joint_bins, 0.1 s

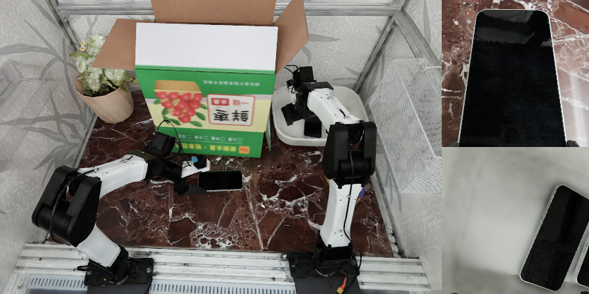R joints 3 119 100 -46 11 -13, 498 -311 114, 42 -17 -89, 18 -95 26, 83. L joints -25 93 49 -19 46 54, 256 51 88, -2 -78 -62, -100 1 1, 71. Camera -143 -19 878, 56 1 -83, -3 -100 -3

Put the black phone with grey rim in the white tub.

123 127 126 128 100 119 236 128 128 128 128 128 128 153
